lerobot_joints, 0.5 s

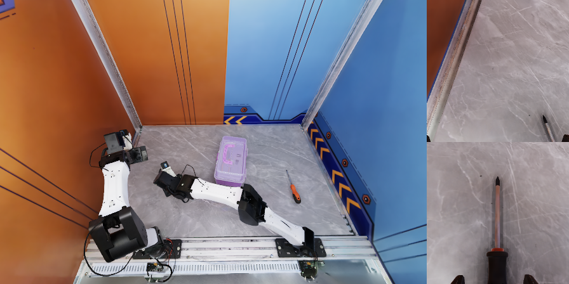R joints 71 150 140 -43 24 31, 276 275 83, 58 38 -72, 53 -85 -2, 43. L joints 23 76 68 -40 6 6, 348 434 215, 65 16 -74, 25 -97 1, 92. Camera -142 63 873, 65 0 -76, -1 -100 -1
{"right_j1.pos": 70.8, "right_j2.pos": 149.9, "right_j3.pos": 139.6, "right_j4.pos": -42.5, "right_j5.pos": 24.3, "right_j6.pos": 30.9, "right_grip.pos": 46, "left_j1.pos": 22.7, "left_j2.pos": 76.4, "left_j3.pos": 68.2, "left_j4.pos": -39.7, "left_j5.pos": 6.3, "left_j6.pos": 6.1, "left_grip.pos": 99}

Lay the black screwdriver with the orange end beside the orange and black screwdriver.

{"right_j1.pos": 70.6, "right_j2.pos": 154.1, "right_j3.pos": 134.3, "right_j4.pos": -35.2, "right_j5.pos": 24.0, "right_j6.pos": 30.6, "right_grip.pos": 44, "left_j1.pos": 22.7, "left_j2.pos": 76.4, "left_j3.pos": 68.2, "left_j4.pos": -39.7, "left_j5.pos": 6.3, "left_j6.pos": 6.1, "left_grip.pos": 100}
